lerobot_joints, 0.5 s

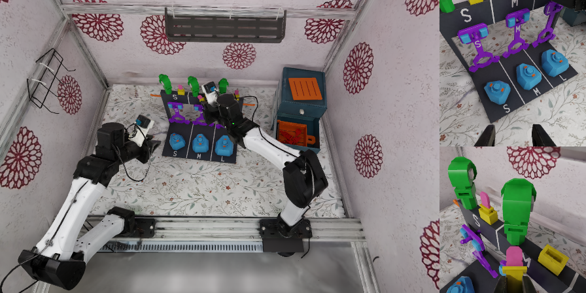R joints 36 99 73 6 0 1, 427 14 264, 76 56 -33, 59 -81 0, 14. L joints -14 50 52 -39 17 12, 258 191 259, 67 -47 -58, -57 -82 0, 36. Camera -150 -33 972, 48 -1 -88, 0 -100 2
{"right_j1.pos": 36.2, "right_j2.pos": 98.8, "right_j3.pos": 73.4, "right_j4.pos": 5.8, "right_j5.pos": 0.2, "right_j6.pos": 1.4, "right_grip.pos": 15, "left_j1.pos": -14.2, "left_j2.pos": 50.5, "left_j3.pos": 51.5, "left_j4.pos": -39.3, "left_j5.pos": 16.7, "left_j6.pos": 11.7, "left_grip.pos": 39}

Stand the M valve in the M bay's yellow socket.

{"right_j1.pos": 44.4, "right_j2.pos": 96.8, "right_j3.pos": 57.7, "right_j4.pos": 42.8, "right_j5.pos": 15.3, "right_j6.pos": -19.9, "right_grip.pos": 0, "left_j1.pos": -18.6, "left_j2.pos": 70.8, "left_j3.pos": 78.8, "left_j4.pos": -54.7, "left_j5.pos": 13.8, "left_j6.pos": -15.8, "left_grip.pos": 38}
